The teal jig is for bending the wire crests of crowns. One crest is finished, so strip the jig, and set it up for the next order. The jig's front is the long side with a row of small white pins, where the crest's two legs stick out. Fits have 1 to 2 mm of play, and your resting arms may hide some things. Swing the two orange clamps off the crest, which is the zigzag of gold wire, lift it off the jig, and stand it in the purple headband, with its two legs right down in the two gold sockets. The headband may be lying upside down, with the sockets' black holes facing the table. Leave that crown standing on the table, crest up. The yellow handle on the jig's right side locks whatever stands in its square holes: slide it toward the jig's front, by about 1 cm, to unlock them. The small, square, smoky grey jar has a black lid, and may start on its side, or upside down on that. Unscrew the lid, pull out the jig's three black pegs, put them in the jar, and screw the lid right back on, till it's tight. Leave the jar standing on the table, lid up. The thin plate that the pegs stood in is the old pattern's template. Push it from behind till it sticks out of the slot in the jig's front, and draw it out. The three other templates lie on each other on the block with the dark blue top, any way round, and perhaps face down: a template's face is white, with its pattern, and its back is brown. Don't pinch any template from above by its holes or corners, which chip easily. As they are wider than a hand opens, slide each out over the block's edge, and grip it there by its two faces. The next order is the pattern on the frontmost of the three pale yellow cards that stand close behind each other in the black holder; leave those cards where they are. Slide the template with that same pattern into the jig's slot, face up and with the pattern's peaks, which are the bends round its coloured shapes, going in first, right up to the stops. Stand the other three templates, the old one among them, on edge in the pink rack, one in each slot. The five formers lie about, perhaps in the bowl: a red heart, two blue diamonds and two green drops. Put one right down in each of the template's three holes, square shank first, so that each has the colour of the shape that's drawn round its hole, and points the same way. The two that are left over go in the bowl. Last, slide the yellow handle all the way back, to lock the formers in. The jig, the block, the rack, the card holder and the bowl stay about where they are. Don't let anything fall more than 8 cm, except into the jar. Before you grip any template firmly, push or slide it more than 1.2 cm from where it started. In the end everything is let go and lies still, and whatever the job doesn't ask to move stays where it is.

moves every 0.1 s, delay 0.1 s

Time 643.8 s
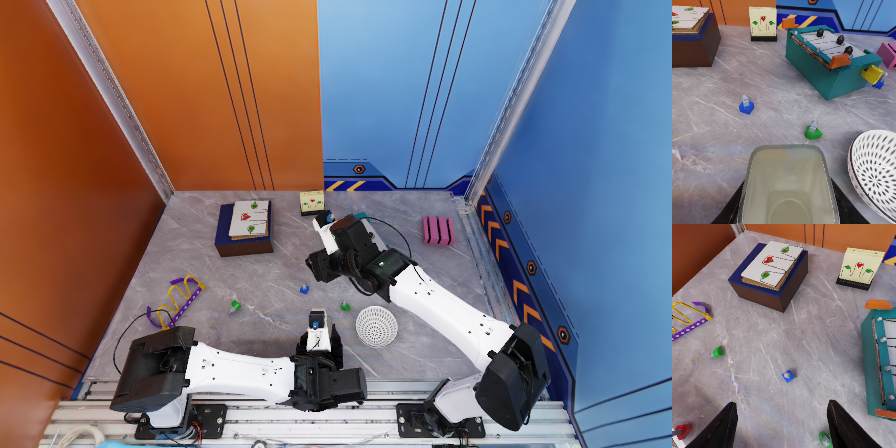C549 R492657369448567554582519555064 L495686336506547588599490499045

R509508501470516503500 L489504502474499484490
R509508500470515503500 L490504502474500484490
R509509499471515503500 L492504501474500483490
R509509497471515503500 L494504500474501483490
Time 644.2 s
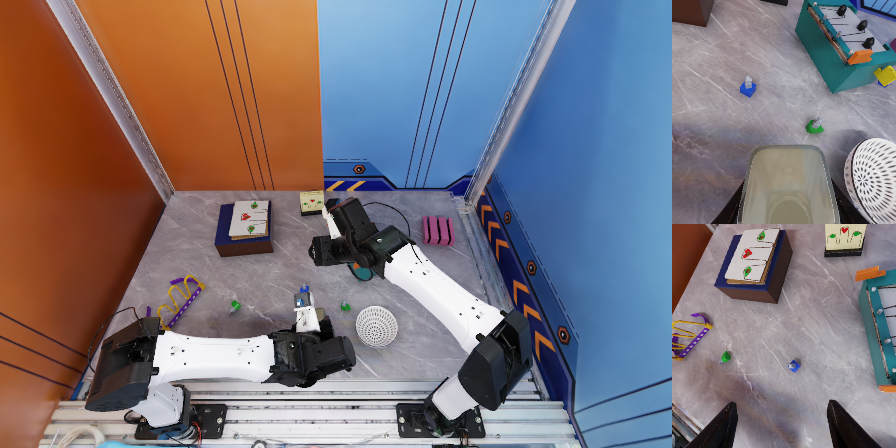C549 R494656372452575545587534535064 L491685340511565575597475507045

R509509497471514503500 L495503499474501483490
R509508497471514503500 L497502499474501482490
R509508497471514503500 L498500499475501482490
R508507498472514503500 L500498500475501481490
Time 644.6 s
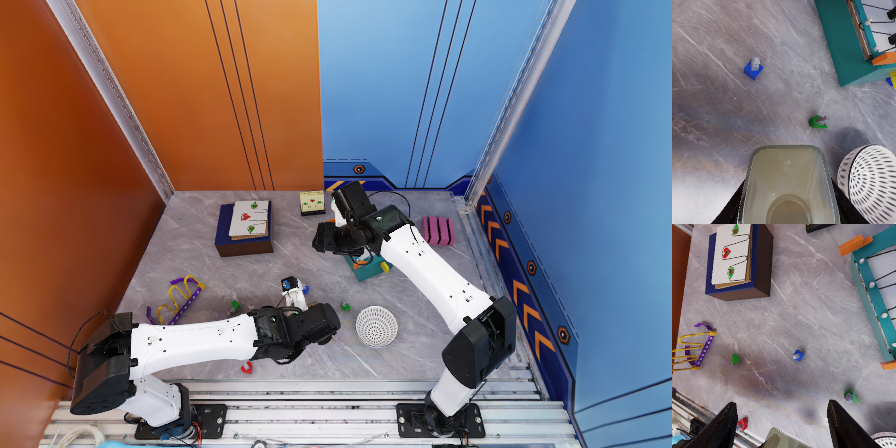C549 R496655375454581536589544514064 L488686344519579559592464519045

R507506500473513503500 L502495500475501480490
R505505506477512504500 L505492501476501479490
R503504511481511504500 L508486502477501477490
R499514505484508502500 L511482503478501476490
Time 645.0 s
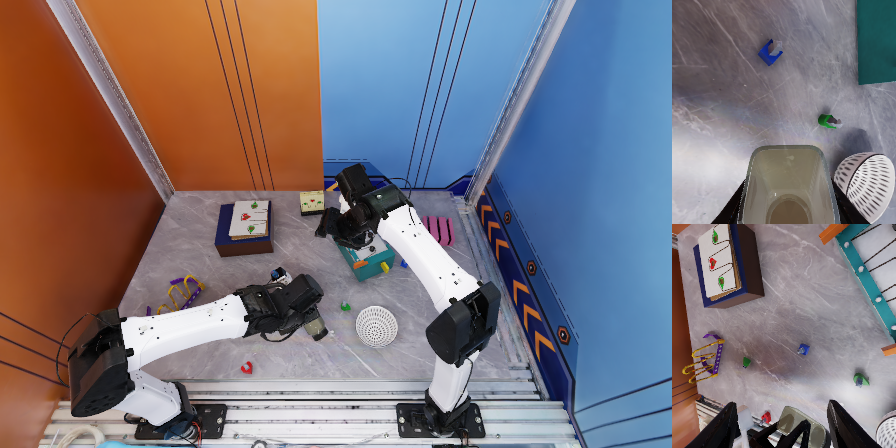C549 R497653381454584529587550495064 L484689347527588539585459534045

R496524498486504500500 L511482504478501476490
R496524492488502499500 L512483504478501476490
R498520492490501498500 L512486505477502477490
R499517493492500498500 L512489506476502478490
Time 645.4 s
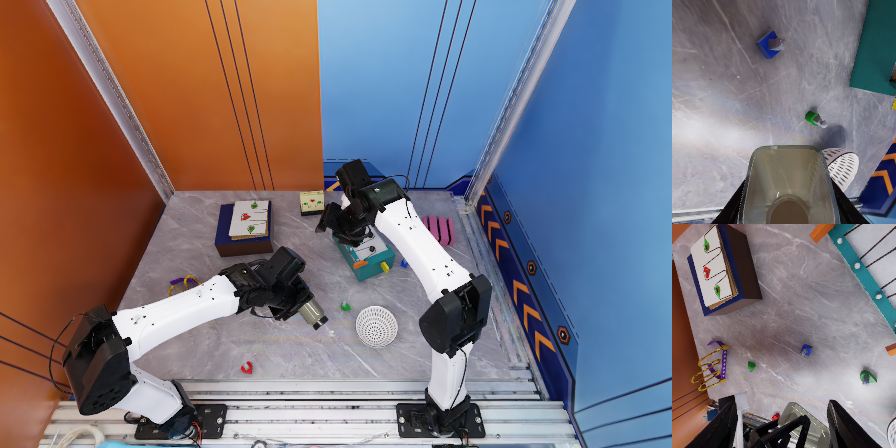C549 R497655382454585527585551488064 L483685353542588524574452547045

R499516494492500498500 L512489506476501478490
R499516494492499498500 L512488506476501478490
R499516494492499498500 L512486506476501478490
R499513494493499498500 L512485508476501477490
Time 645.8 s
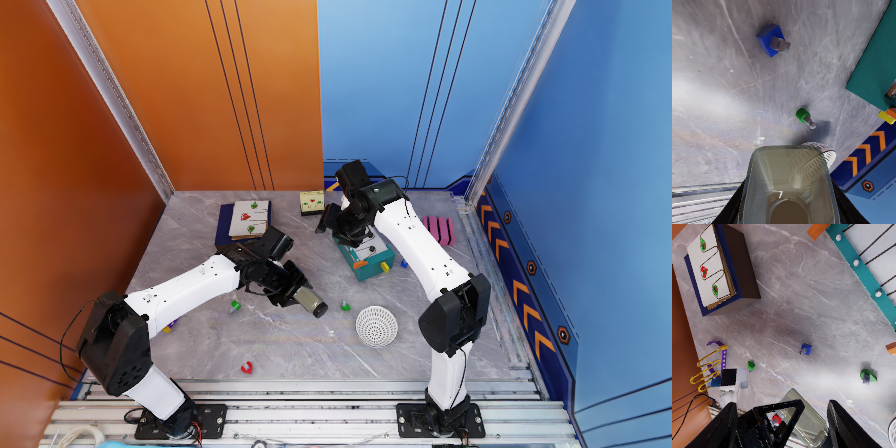C549 R497658382455586523586549486064 L483685359556583505563454563045

R500507495496500499500 L512485508476500477490
R500500496 L512485508476500477490
R500498497 L512484508476500477490
R500498498 L512483509475500476490
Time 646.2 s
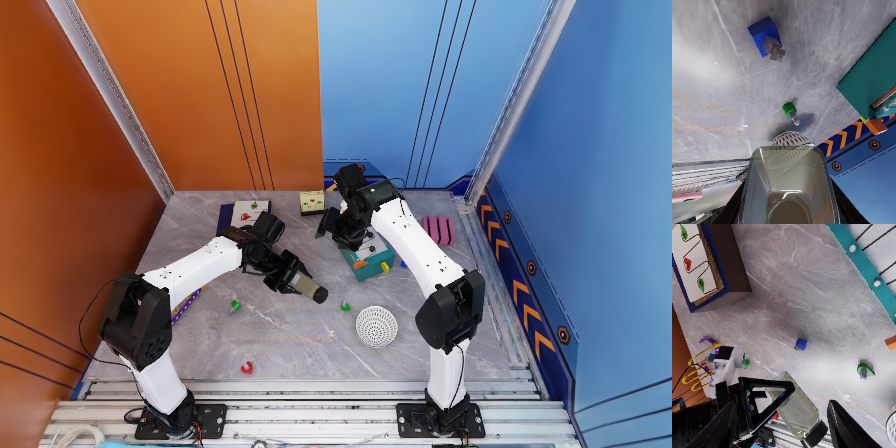C549 R497659381455587521586548485064 L483685365567574492554460574045

R500498498 L511482509475499476490
R500498499 L511481510474499476490
R501498499 L511480510474499476490
R501498499 L511480512474498476490
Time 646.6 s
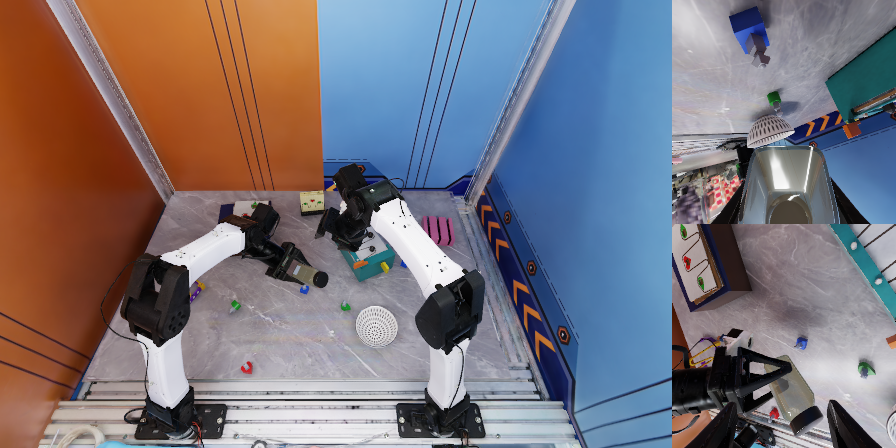C549 R496660380455587520586548485064 L484684373578560481544469584045

R501497499 L510481513474498477490
R501496500 L510482513477498479490
R500495501 L510483512480498481490
R500495500 L509483508483498483490
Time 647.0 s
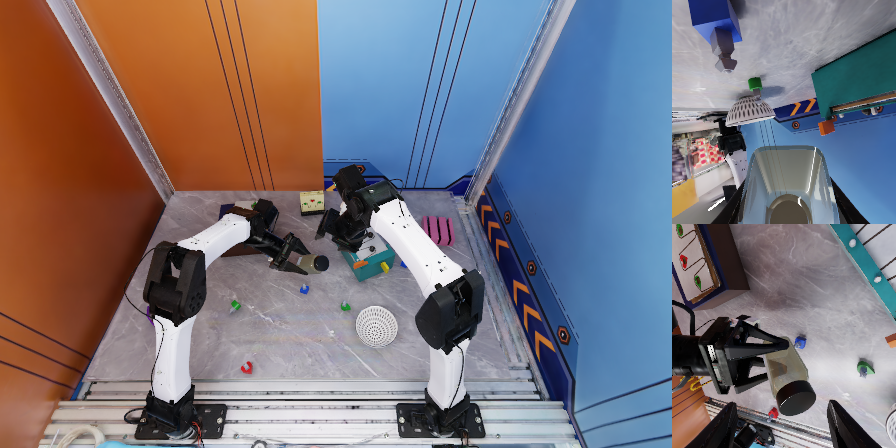C549 R497660380456587520587548484064 L486685381586544475537480591045

R500496501 L508483505485499485490
R500496501 L507484504488499486490
R500498501 L506485504489499487490
L505486504490499488490
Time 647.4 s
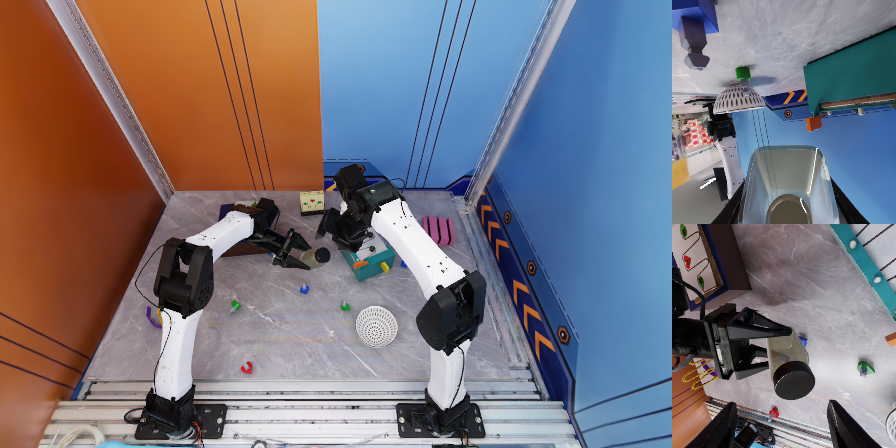C549 R497659380455587521586548485064 L487684383589537473534485593045

L506486505490499488490
L506487505491499488490
L505487502491500489490
L504487500493500490490
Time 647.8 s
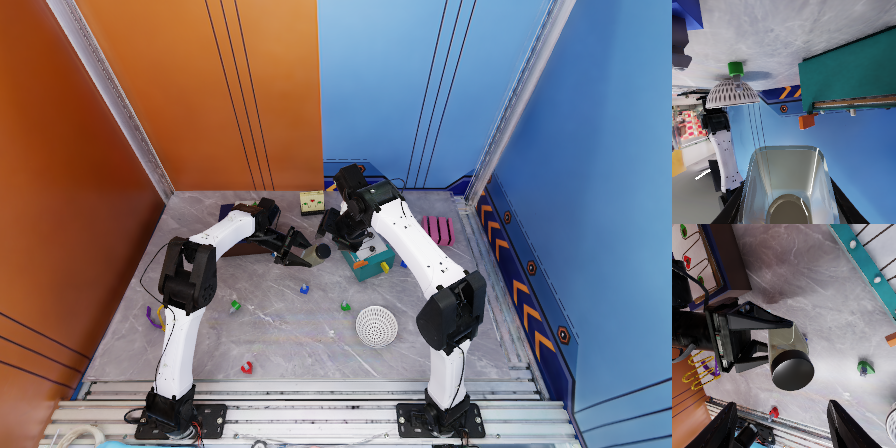C549 R497659380455587521586548485064 L488685386590534473533488594045

L503486499494500491490
L502486497495500491490
L503486497495500491490
L503486497495500491490
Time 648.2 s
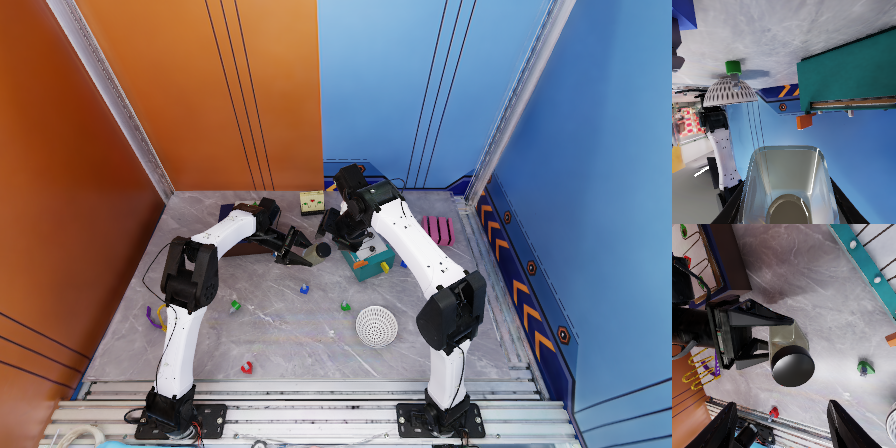C549 R497659380455587521586548485064 L488684386591532473533488594045

L502487497495500492490
L502490497496500494490
L501493498497500495490
L501496498498500497490
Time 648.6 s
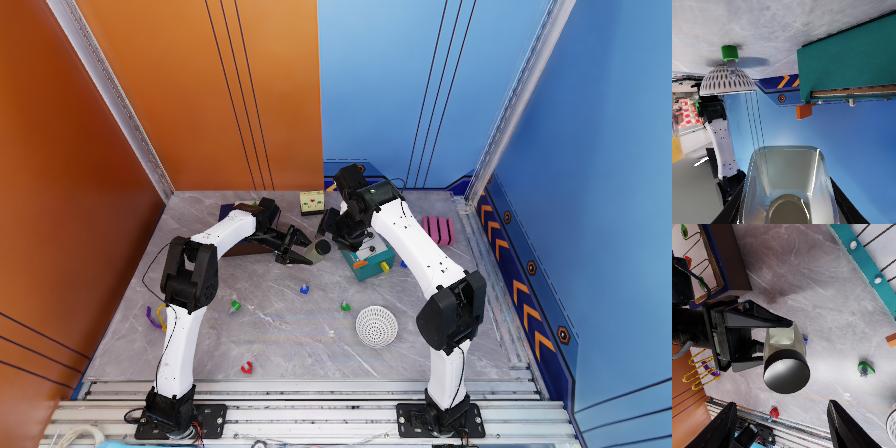C549 R497659380455587521586548485064 L488681385592526472532489594045

L500499499
L500501499
hold
hold
